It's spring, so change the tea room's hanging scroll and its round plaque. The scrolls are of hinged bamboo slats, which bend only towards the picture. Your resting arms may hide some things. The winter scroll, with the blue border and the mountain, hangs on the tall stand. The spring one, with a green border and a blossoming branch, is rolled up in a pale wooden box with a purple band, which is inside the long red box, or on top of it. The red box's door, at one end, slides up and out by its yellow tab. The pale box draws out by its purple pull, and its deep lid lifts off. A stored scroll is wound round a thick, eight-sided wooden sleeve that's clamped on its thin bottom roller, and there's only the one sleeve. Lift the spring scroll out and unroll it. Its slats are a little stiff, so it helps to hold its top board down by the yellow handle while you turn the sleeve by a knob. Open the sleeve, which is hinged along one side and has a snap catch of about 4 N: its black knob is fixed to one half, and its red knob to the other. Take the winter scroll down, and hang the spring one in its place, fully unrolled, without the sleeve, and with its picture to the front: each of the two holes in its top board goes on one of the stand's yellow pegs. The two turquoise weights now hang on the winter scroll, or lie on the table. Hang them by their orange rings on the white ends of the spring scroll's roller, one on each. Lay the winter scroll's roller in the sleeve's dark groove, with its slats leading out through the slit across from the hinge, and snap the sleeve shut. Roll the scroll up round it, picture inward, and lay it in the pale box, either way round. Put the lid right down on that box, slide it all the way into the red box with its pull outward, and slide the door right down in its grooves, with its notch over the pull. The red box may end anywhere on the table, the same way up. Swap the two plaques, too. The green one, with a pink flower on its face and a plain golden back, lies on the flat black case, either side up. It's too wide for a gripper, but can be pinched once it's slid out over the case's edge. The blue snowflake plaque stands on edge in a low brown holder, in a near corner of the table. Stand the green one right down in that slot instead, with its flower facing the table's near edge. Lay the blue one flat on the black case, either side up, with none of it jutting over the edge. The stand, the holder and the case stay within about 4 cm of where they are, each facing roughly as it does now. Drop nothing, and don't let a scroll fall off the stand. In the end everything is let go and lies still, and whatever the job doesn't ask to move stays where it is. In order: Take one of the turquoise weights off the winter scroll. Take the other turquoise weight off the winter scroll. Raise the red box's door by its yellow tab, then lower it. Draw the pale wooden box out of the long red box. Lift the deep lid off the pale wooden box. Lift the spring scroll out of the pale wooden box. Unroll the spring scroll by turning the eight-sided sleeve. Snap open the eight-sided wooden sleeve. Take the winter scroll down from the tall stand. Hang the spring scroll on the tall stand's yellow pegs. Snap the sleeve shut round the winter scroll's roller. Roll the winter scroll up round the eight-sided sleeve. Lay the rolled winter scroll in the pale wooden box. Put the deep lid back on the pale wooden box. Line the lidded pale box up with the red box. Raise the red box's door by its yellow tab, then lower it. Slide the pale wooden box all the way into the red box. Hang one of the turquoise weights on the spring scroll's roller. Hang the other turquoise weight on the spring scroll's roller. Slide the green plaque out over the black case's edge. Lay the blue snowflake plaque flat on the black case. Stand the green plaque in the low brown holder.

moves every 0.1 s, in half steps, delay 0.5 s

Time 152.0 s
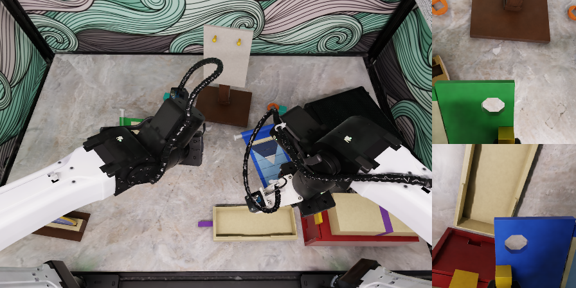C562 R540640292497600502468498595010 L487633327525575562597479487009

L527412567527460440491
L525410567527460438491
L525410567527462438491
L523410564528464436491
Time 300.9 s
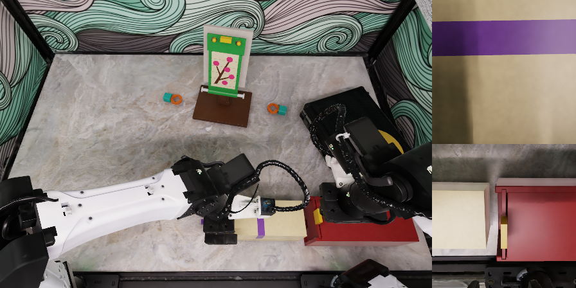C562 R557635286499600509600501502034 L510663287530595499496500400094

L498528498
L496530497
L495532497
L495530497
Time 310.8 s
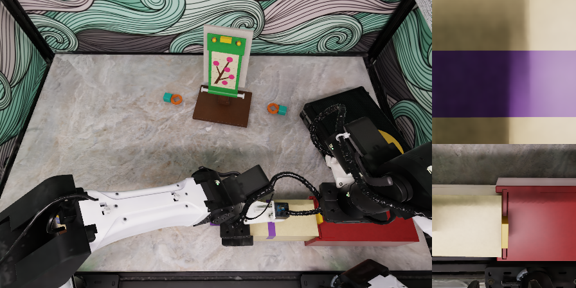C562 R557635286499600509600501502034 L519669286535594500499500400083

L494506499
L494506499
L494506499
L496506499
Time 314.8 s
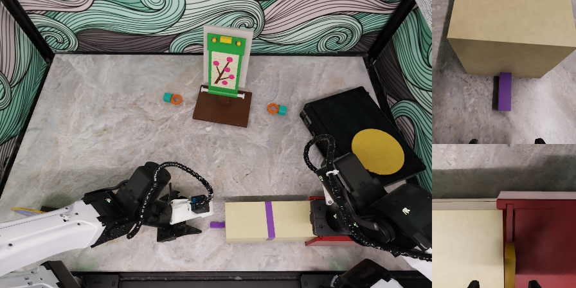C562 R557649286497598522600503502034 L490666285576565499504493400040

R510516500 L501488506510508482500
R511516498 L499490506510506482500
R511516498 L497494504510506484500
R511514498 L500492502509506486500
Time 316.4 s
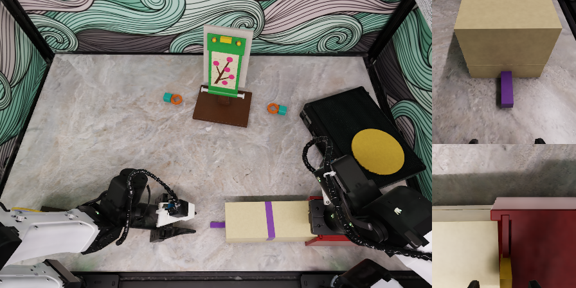C562 R557652287499597523600501501013 L488667285587549499499500400040

L502498502
L502498502
L502498502
hold
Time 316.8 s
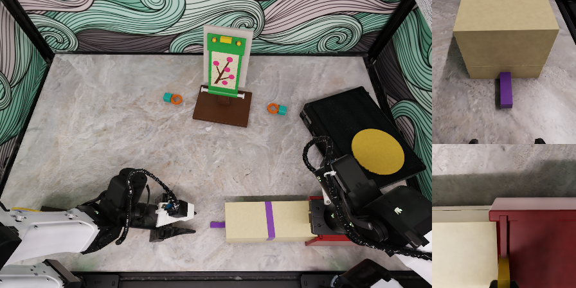C562 R558652287499597523600501501007 L488667286588548499499501400040

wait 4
R500476498 L525514499499498494500
R501452496 L549526498501496488500
R500450498 L546526497500496490500
R500440500 L540516504502492490500
R501444496 L536498514507490487500
R500442498 L534506511504492491500
R500456498 L523508507503494495500
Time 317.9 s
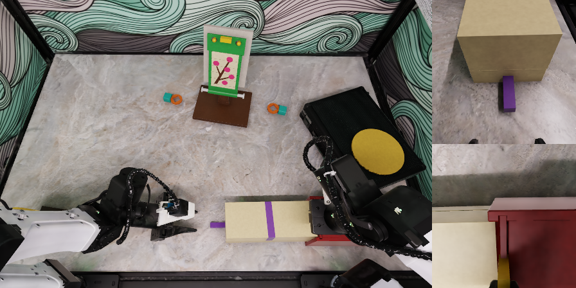C562 R558651287499597522600501500007 L491669285588547498498500400040

R503462496 L518502512505494495500
R501466496 L514502509505494497500
R500464498 L513508505
R500466498 L510510502
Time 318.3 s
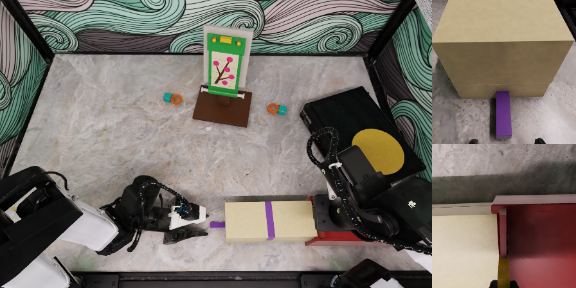C562 R558644287500598522600500500007 L497672284590544498498499400040

R500468498 L508512502
R500468498 L508514502
R500468500 L508516502
R500472500 L506514501
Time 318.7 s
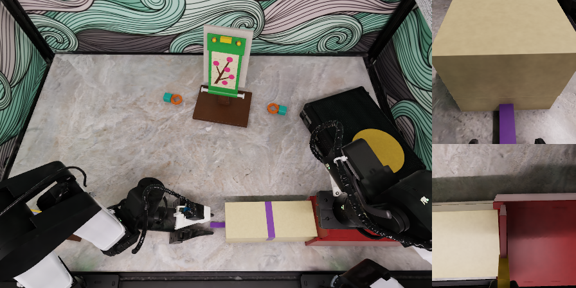C562 R558640287500598522600500500007 L500672285591541499499501400040

R500478498 L504510501
R500482498 L500510500
R498484500 L500510500
R498484500 L500510500
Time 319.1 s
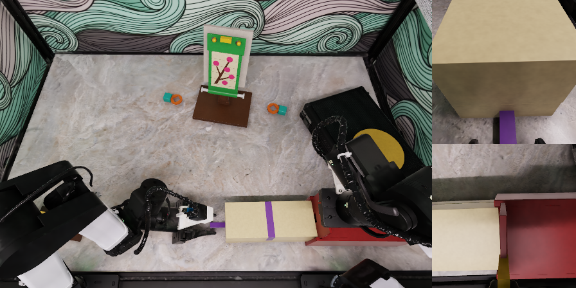C562 R557636287500598522600500500007 L501672285591541500499501400040

R498484500 L500510500
R500486500 L498510500
R500488500 L498506500498498502460
R500494500 L498504500498498502460
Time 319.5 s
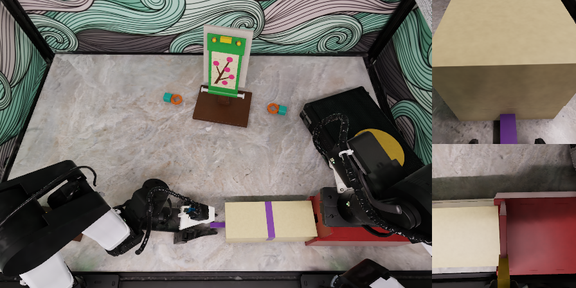C562 R558636287500598521600500500007 L501672285591541500499501400040

R498496500 L498502500500500502483
L498502500500500502488
L498502500500500502488
L498502500500500500488
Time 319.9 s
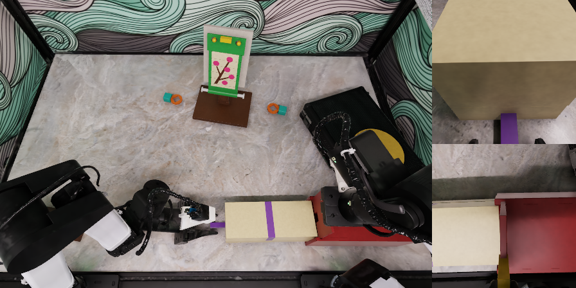C562 R557634287500598522600500500007 L502673286591542501501501400017

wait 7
L500498502500500500506
L501494506
L507494506
L514492503
L522490503
L529490506
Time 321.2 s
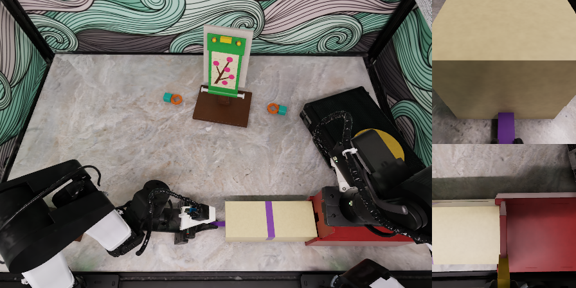C562 R558634287500597522600500500007 L502673286591541501501501400012

L529490506
L527490506
L527490506
L530490504
L532490505
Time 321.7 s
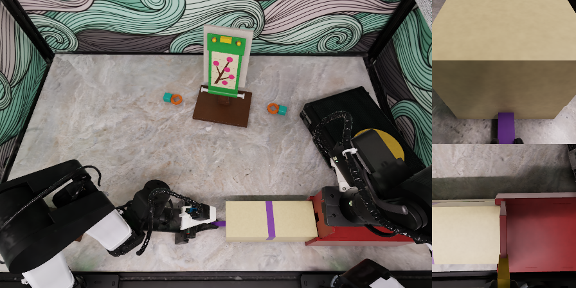C562 R558634287500597522600500500007 L503673286591542501501501400012

L530490504
L523488505
L519490506
L515490505
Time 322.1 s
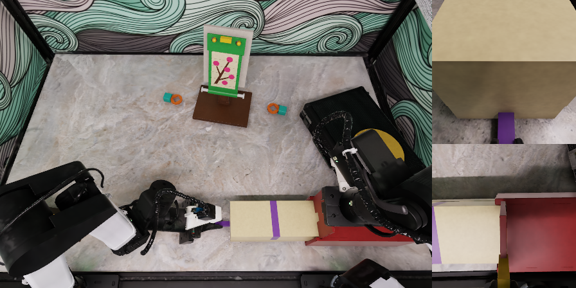C562 R558634287500597522600500500007 L505673286590543501501501400012

L515490505
L515490505
L515490505
L513490505
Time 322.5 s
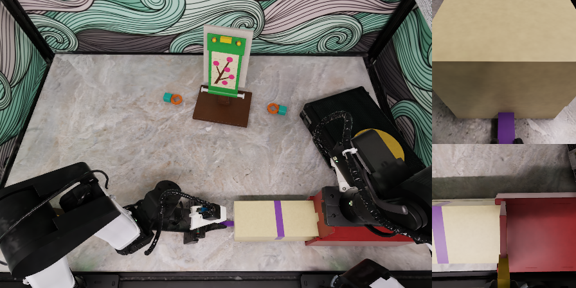C562 R558634287500597522600500500007 L507673286590543501501501400012

L509490504
L505490503
L504490503
L504490503
L504490503
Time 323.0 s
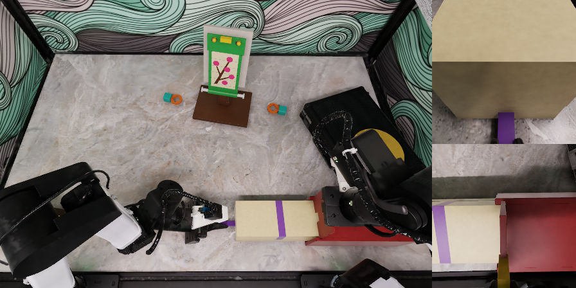C562 R558634287500597522600500500007 L508673286590543501501501400012

L504490503
L504490503
L504492503
L504492503
L504492503
L504492503
L502492502
L523494505
L543498509
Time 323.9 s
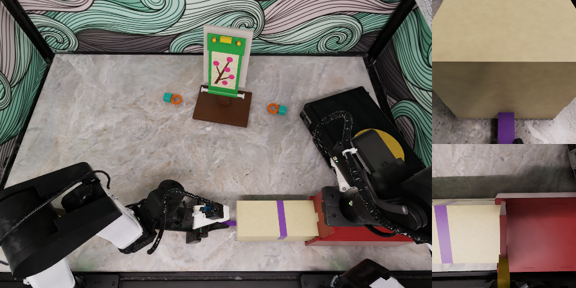C562 R557634287500597522600500500007 L509673286590543500501500400012

L570500508
L580508507
L561514503
L559516500
L562518499499498506500
L557520500499498506500
L562520499499498506500
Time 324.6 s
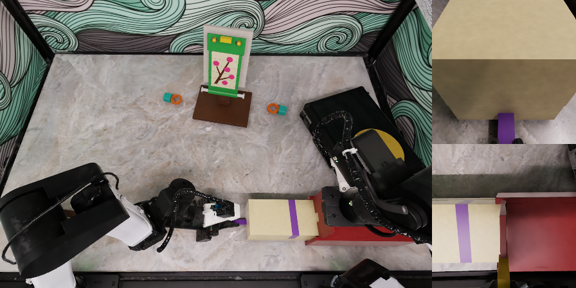C562 R558634287500597522600500500007 L519671287591540500499501400012

L566520497501498506500
L560518498501498506500
L562518499501498506500
L557516500501498506500
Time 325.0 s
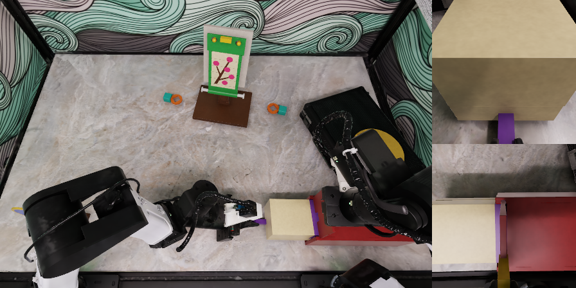C562 R558634287500597523600500500007 L531670287592539500499500400012

L559516500
L543516501
L535514501
L528516502
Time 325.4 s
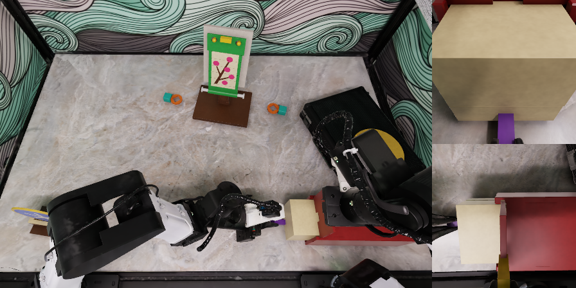C562 R558633287500597523600500500007 L541670286592540500499500400012

L530514502
L526514501
L518516502
L516514503
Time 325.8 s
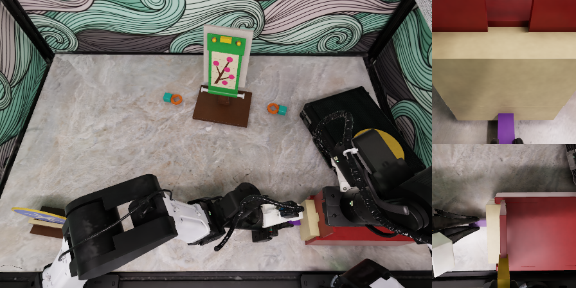C562 R558633287500597523600500500007 L549670286591541499499500400012

L518514504
L520516502
L520514502
L514516503
